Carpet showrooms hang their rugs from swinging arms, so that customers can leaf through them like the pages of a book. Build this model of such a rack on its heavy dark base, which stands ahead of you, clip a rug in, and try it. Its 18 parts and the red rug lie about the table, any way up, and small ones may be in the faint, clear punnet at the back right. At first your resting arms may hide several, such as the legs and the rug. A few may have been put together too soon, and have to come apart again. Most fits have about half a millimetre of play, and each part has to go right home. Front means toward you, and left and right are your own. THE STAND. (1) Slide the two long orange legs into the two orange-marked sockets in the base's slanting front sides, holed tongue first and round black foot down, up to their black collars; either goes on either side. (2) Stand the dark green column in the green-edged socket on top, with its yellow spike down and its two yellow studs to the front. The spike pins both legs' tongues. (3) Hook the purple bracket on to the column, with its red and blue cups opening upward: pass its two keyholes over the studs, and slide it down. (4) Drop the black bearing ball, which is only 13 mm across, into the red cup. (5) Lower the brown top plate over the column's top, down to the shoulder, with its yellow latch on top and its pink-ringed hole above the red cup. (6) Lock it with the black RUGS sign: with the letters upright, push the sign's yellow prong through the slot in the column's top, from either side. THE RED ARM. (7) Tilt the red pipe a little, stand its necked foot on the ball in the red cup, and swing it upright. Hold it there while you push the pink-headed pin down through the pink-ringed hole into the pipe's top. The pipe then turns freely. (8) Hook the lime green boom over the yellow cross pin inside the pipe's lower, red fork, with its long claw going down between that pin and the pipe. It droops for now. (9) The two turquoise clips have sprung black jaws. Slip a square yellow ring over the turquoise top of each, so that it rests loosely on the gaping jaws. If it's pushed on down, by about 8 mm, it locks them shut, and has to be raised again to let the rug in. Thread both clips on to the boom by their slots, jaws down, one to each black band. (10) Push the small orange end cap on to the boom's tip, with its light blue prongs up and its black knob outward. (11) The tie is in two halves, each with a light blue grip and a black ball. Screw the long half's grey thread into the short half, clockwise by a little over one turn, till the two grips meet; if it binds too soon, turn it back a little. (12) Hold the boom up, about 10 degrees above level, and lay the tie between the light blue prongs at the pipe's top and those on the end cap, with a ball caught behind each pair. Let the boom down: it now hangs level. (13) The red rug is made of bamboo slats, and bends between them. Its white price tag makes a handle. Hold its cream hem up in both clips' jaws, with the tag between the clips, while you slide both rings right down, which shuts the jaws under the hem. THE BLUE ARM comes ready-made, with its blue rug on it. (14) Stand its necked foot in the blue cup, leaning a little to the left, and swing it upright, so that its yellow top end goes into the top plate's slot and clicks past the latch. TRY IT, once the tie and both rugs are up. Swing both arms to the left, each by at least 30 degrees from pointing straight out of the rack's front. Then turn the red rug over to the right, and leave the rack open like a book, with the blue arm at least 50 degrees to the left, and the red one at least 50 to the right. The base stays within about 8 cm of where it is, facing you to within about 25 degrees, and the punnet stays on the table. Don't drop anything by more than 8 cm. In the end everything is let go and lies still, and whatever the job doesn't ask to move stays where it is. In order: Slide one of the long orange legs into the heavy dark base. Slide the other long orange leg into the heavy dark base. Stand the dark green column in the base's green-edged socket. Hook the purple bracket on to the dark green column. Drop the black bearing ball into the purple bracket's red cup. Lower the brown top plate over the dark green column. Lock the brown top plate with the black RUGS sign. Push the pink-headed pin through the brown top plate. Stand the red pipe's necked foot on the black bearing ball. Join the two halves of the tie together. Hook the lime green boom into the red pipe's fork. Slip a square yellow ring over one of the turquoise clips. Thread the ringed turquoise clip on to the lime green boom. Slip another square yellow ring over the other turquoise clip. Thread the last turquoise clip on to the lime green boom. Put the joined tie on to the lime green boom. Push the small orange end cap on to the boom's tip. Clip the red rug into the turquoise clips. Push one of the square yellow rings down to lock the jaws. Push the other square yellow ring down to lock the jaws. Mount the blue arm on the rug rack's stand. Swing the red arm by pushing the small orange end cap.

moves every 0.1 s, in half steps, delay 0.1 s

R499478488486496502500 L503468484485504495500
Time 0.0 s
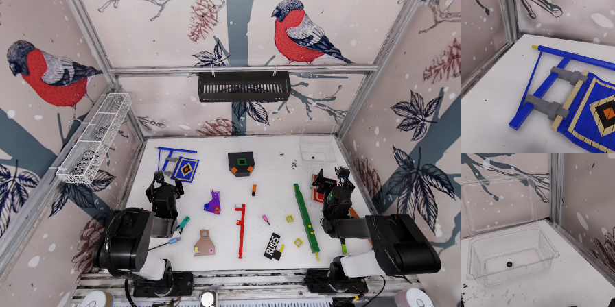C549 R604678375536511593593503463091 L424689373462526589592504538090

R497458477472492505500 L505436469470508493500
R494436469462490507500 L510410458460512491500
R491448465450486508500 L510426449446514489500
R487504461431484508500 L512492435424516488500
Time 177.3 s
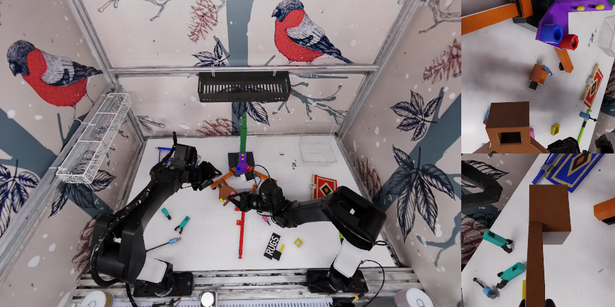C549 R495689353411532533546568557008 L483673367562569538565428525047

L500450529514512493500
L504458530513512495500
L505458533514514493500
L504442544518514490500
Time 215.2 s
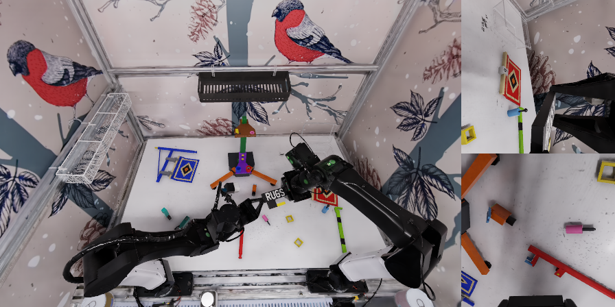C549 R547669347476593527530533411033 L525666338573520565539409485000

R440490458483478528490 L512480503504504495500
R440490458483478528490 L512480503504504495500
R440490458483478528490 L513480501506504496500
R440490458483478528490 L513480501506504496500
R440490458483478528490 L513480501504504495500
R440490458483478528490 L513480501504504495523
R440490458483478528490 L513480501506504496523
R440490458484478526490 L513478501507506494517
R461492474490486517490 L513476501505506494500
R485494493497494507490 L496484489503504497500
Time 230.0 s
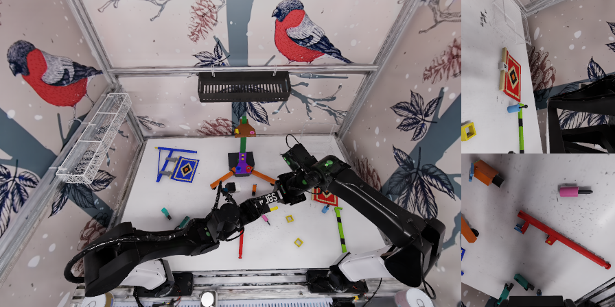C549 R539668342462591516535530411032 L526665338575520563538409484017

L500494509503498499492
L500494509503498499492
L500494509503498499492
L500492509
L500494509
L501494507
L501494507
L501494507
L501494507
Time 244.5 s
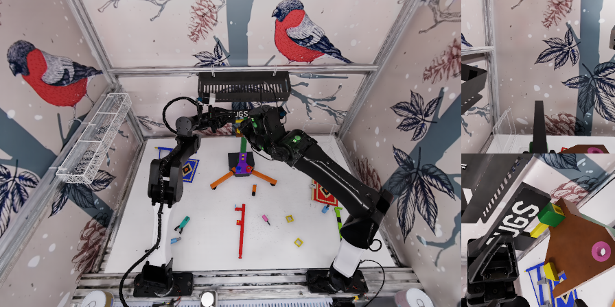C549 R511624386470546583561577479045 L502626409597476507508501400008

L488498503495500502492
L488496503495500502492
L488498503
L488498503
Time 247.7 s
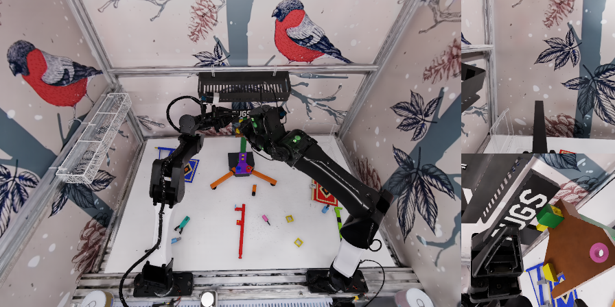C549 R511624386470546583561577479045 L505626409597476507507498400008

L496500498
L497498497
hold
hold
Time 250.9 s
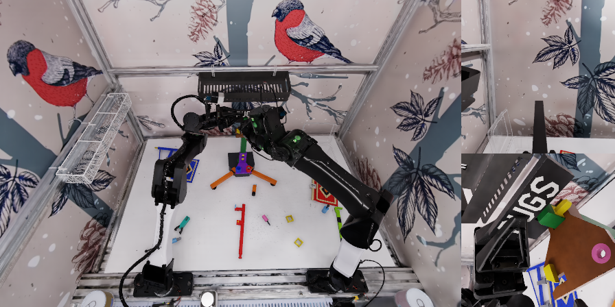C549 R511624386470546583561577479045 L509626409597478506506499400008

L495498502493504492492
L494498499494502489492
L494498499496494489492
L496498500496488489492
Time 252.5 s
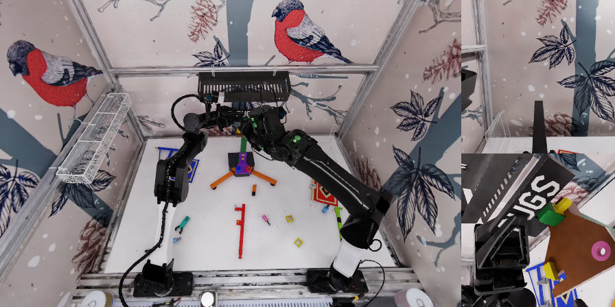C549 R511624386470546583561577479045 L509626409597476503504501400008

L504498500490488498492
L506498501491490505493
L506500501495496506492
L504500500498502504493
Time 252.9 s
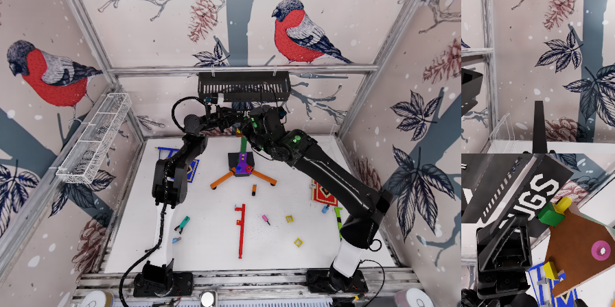C549 R511624386470546583561577479045 L509626409596475508508500400008

L503498499
L503498497
hold
hold
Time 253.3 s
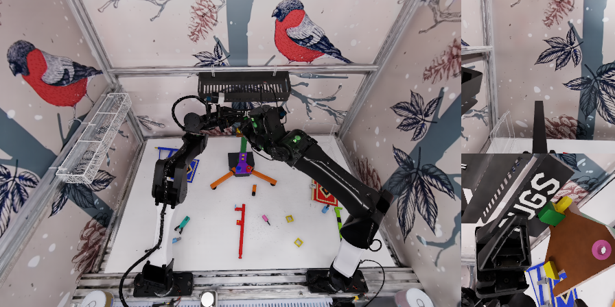C549 R511624386470546583561577479045 L510626409597476507508500400008

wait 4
R525512489499496493500 L503498499500500500518
R550524476498490484500 L503498499500500500518
R566534466497486477500 L502500501499500502515
R571532464500480476500 L491518511492498503500
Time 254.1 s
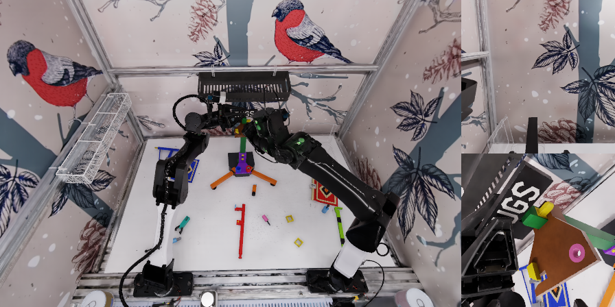C549 R516627384471549582564574479045 L512623407597475505506503400024

R562536464501476474500 L483522519489496504500
R556544464497474472500 L484522517491496505500
R553546465497474472500 L471524516492496503500
R553548465495474472500 L461522509494498504500
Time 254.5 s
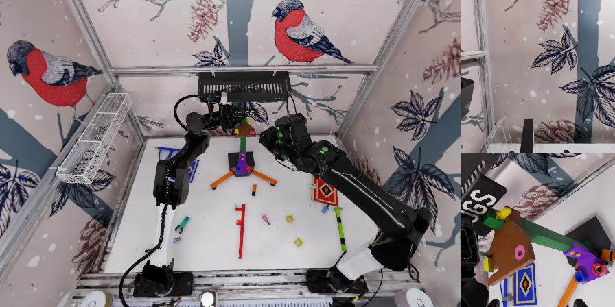C549 R530630378472552581574566483045 L512625408597475506506501400025

R554552463495474472500 L456514500
R555552461493472471500 L448508488497502501500
R556558457492472468500 L442504478494504499500
R556558457492472470500 L440502473489506500500
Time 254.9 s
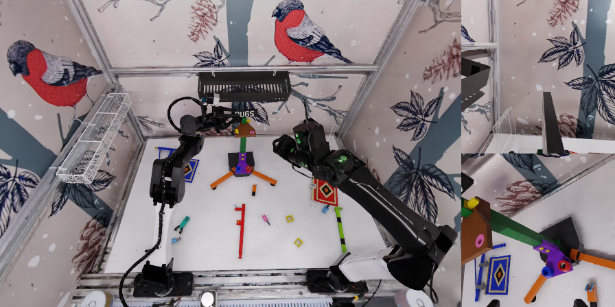C549 R541634373472555578582556490045 L504628411597476510509496401025

R557562456491472467500 L442486467484506497500
R560562455490472469500 L449474462480508495500
R555562455490472469500 L459470460476508496500
R556564453488470468500 L463470461473508497500
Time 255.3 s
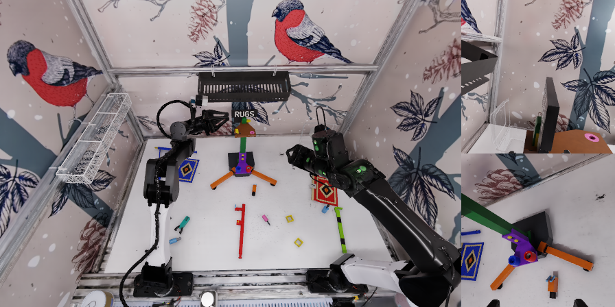C549 R553639367474560576589545496045 L494629409596475513509483402025

R556564453488470468500 L464478464470506498500
R555564455488470468500 L464482468469506497500
R554566452487470470500 L465486471468504499500
R554564452487468470500 L467488472468504499500
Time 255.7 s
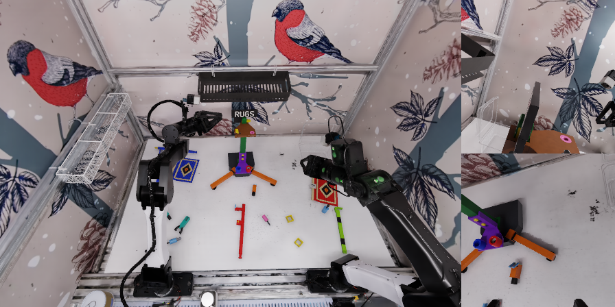C549 R566644361477564573595531502045 L488627406595475516507467406025

R553564451486468472500 L469488471467504500500
R553564451486468472500 L471488472467504500500
R551564450486466472500 L475492473464504501500
R549564450486466474500 L477498474464504501500
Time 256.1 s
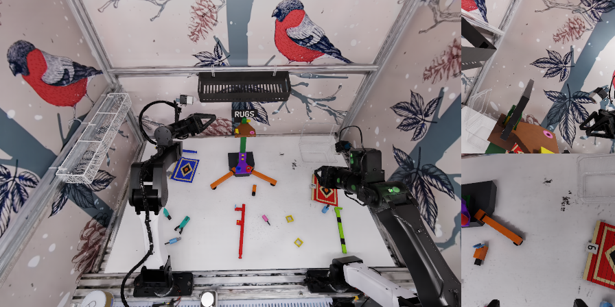C549 R579650355482569570598517508045 L482625403595476521507451413025

R549562450486464474500 L482502477463502503500
R547562449485464476500 L485506476463502505500
R545562450487464476500 L487508476463502505500
R516550464487468485500 L491512472457502507500
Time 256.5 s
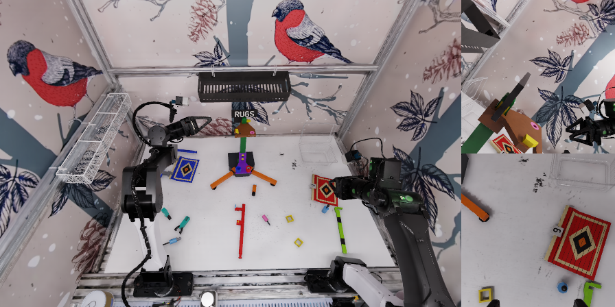C549 R592656349488574567599502515045 L479625399595481525507436423025

R491536476489472495500 L492518470452500509500
R474526489492476503500 L502528466449498512500
R477524492490482507500 L509532465449498512500
R480522491492488507500 L518544464448498514505
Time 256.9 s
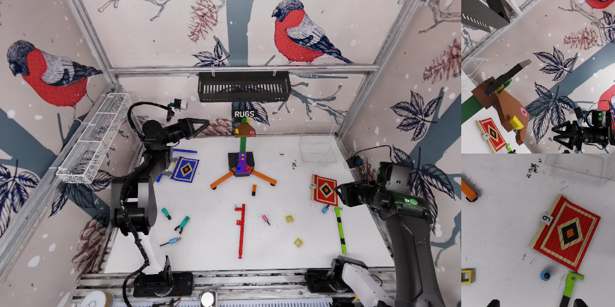C549 R595658346489576565597495523045 L477625394595490530510420441025

R480524491491490509500 L526558466444498517505
R485520493492492507500 L538572464443496518500
R491514496493496506500 L549576460444496521500
R494506499 L555578455448494523500
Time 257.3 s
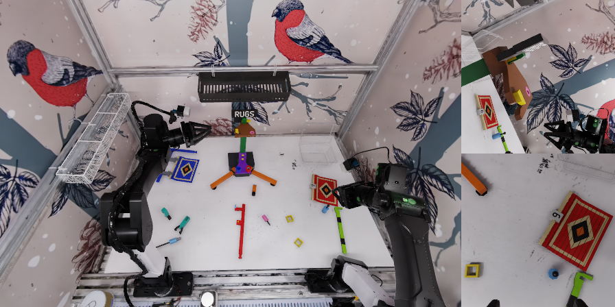C549 R592660345484577562596498527045 L480630389594505534518408464029

L558576454449492525500
L559570452455492528500
L561566453459492528500
L544546465470494522500
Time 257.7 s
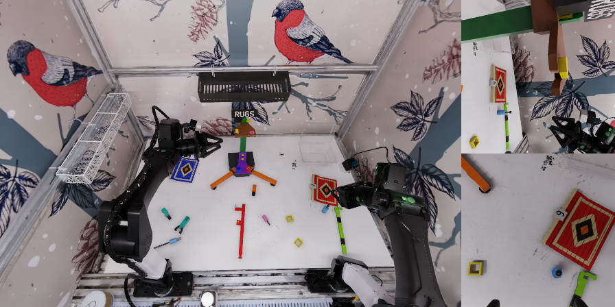C549 R592661345483578561596499528045 L490642382590526534530405492029

L543542469475494522500
L545542468475494522500
L544530471480496520500
L552530468478496519500
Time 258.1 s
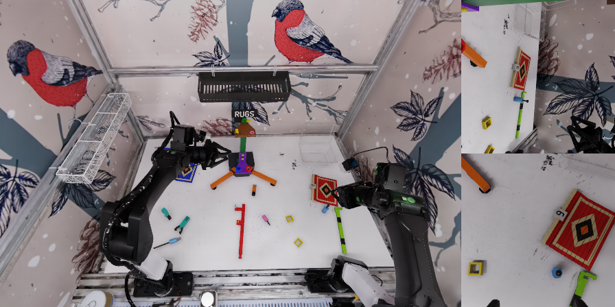C549 R592661345483578561596499528045 L497652376585543531542410509029

L551532470478492521500
L549530474480492520500
L552538473479492523500
L551546475477490527500
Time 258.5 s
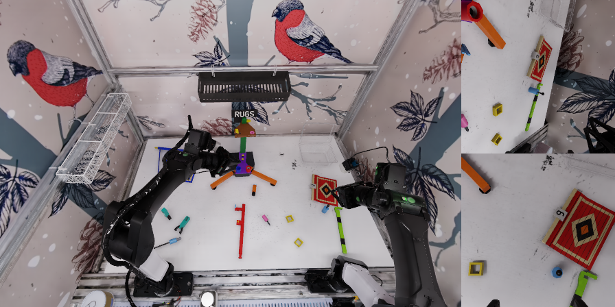C549 R592661345483578561596500528045 L504658370579556527552417520029

L546546481479492523500
L549560478475492526500
L548568476473490530500
L545558478477492527500
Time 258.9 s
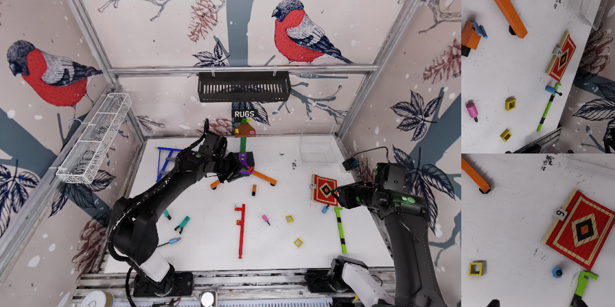C549 R592661345483578561596500528045 L511664365569568523562427530029

L545560472478492530505
L544562471476490533505
L539554476481492529500
L540562470479492532500
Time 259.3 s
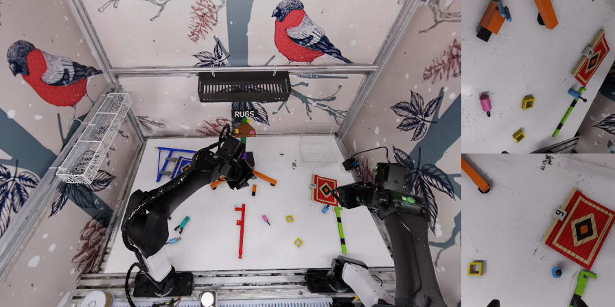C549 R592661345483578561596500527045 L519672360557580517571441539033

L535570465478492538500
L529558474482492531500
L530564467481494537500
L524570462481492542500
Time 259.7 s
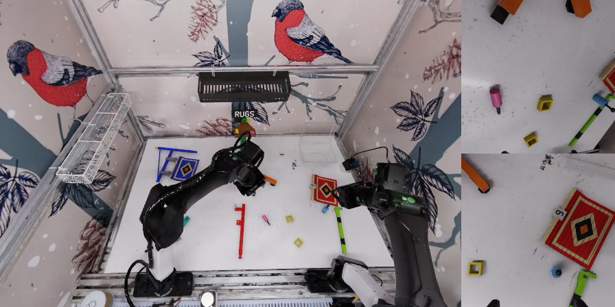C549 R592661345483578561596499527045 L525680355544589511578456544033

L519556473484494535500
L516562464484496536500
L509558465485496537500
L512556468488496536500
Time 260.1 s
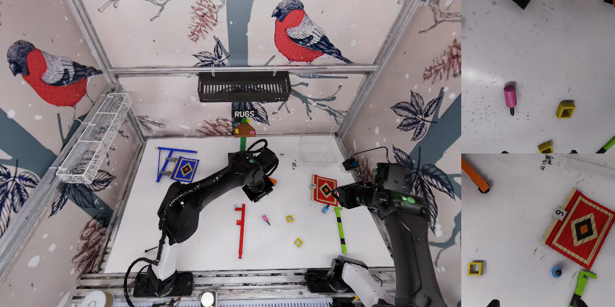C549 R592661345483578561596499527045 L529687352528596507583472548033

L507548470490498528500
L502544472490498526500
L499538478491498525500
L505536480492498523500
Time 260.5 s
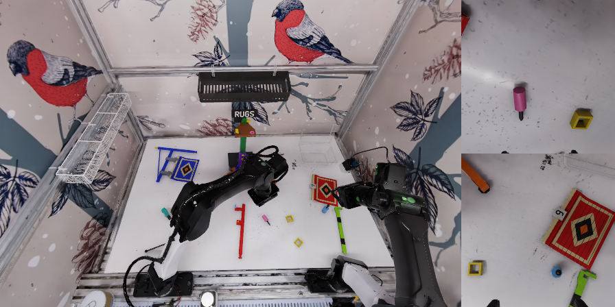C549 R592661345483578561596499527045 L531691349517598505586483549033

L504538476490500522500
L501540474490500522500
L500538476490498522500
L499536478491498520500
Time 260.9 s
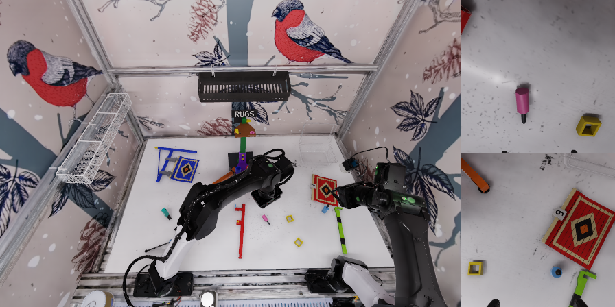C549 R592661345483578561596499527045 L533694348510599503586490549033

L499534478492500518500
L496530479493500516500
L495526482494500513500
L496524485493500510500
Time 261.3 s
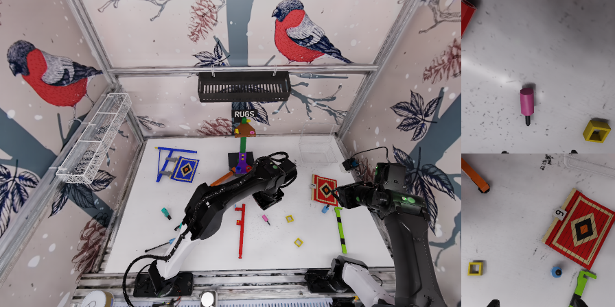C549 R592661345483578561596499527045 L533695347505600503587494550033

L498524486493500510500
L498524486493500510500
L498524486494500508500
L497520488495500506500
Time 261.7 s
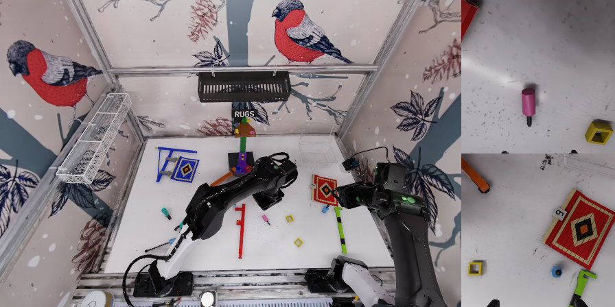C549 R592661345483578561596499527045 L533696346503600502587496550033

L498512490496500505500
L496508494
L497506497
hold
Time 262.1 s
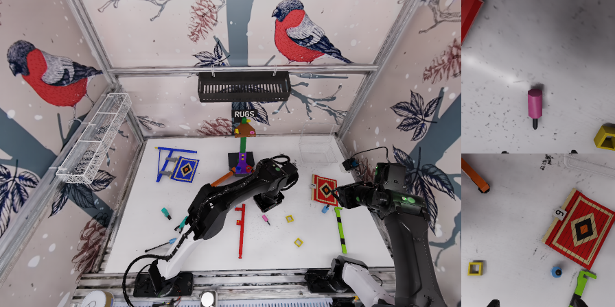C549 R592661345483578561596499527045 L533698345500600500587500550033

hold
hold
L503524499
L503550497500500500500
L503568497
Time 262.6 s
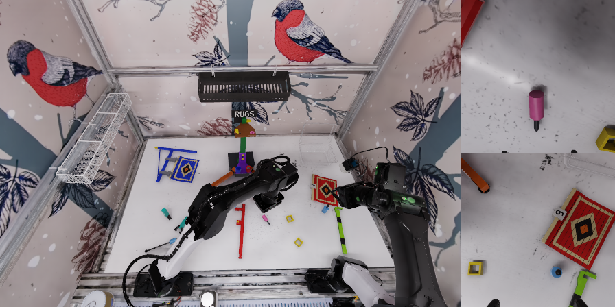C549 R592661345483578561596499527045 L532700345500600499587501550033

L507566499501502498500
L514554504
L513546506
L513538506
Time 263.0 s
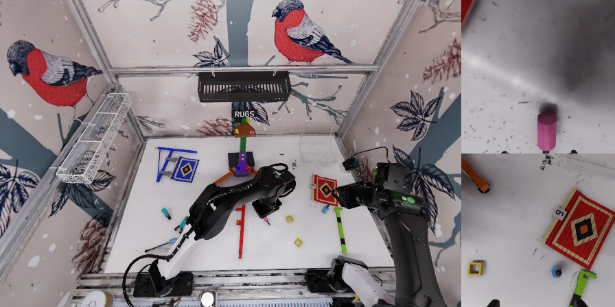C549 R592661345483578561596499527045 L532709343498600498587503550033

L508534506
L508532506
L505526502
L505526502
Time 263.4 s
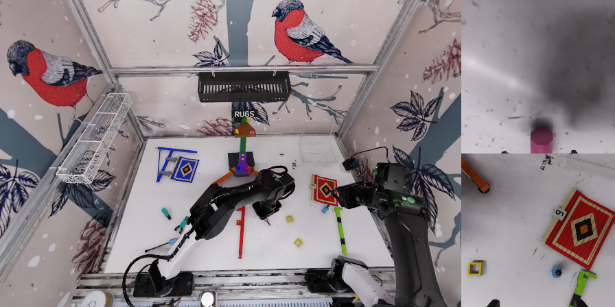C549 R592661345483578561596499527045 L532713344499600499587501550033

L504524502
L504524502
L502520501
L502514501
